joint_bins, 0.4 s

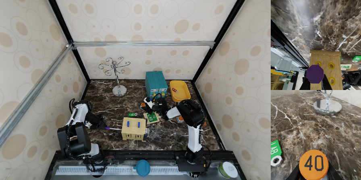R joints 28 118 48 44 -30 -14, 386 -7 47, 45 81 -39, 87 -49 -1, 38. L joints 17 81 54 -82 27 -64, 167 278 119, -13 -53 -84, 99 -9 -10, 17. Camera -137 68 883, 65 0 -76, 0 -100 1

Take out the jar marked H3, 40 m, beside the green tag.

128 128 128 127 127 129 182 128 128 128 128 128 128 0
